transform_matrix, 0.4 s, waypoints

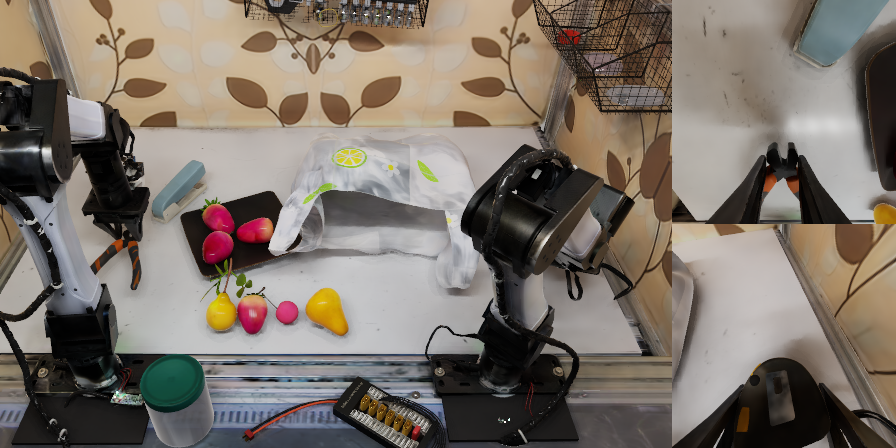R 241 -456 50, 74 -18 -65, -25 -97 -2, 69. L 281 327 50, 7 0 -100, -3 -100 0, 29. Camera -521 -55 756, 76 0 -65, 0 -100 0
right matrix: 0.624 -0.254 0.739 0.241 -0.182 -0.967 -0.179 -0.456 0.760 -0.023 -0.649 0.050; gripper: 0.069
left matrix: 0.997 -0.027 0.066 0.281 -0.026 -1.000 -0.003 0.327 0.066 0.001 -0.998 0.050; gripper: 0.029

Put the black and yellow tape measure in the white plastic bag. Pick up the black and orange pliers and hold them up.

right matrix: 0.610 -0.241 0.755 0.245 -0.167 -0.970 -0.175 -0.456 0.775 -0.019 -0.632 0.055; gripper: 0.028
left matrix: 0.997 -0.027 0.069 0.283 -0.026 -1.000 -0.005 0.326 0.069 0.003 -0.998 0.053; gripper: 0.000
